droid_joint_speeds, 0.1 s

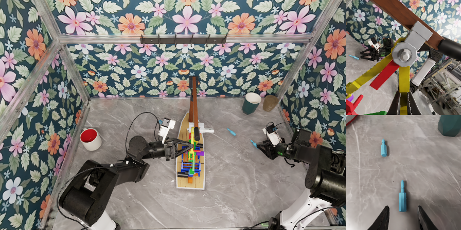R joints -25 103 50 -4 -41 -43, 392 -371 45, 64 42 -65, 52 -85 -4, 39. L joints -26 94 37 74 59 -61, 270 7 253, 5 -99 13, -68 6 73, 11. Camera -107 72 900, 63 -1 -78, -1 -100 0

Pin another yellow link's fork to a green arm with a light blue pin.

[0.00, 0.00, 0.01, -0.01, 0.01, 0.00, 0.59, 0.00, 0.00, 0.00, 0.00, 0.00, 0.00, 1.00]
